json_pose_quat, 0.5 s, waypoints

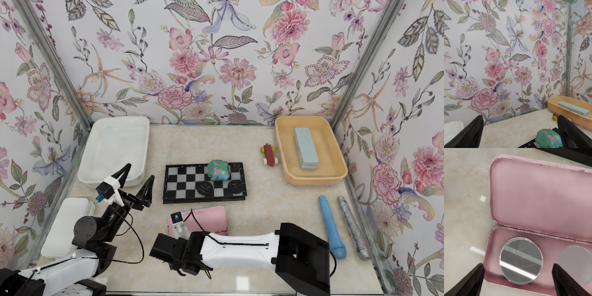R 158 54 67, 46 19 -87, 39 -92 1, 76. L 293 181 276, 82 -43 37, -47 -88 1, 82. Camera -128 -48 898, 64 -1 -77, 0 -100 1
{"right": {"position": [0.158, 0.054, 0.067], "rotation": [0.047, -0.948, -0.193, -0.251], "gripper": 0.076}, "left": {"position": [0.293, 0.181, 0.276], "rotation": [0.200, 0.546, -0.132, 0.803], "gripper": 0.082}}

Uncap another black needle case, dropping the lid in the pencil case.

{"right": {"position": [0.158, 0.050, 0.033], "rotation": [0.043, -0.948, -0.193, -0.248]}, "left": {"position": [0.292, 0.182, 0.277], "rotation": [0.202, 0.545, -0.133, 0.803]}}
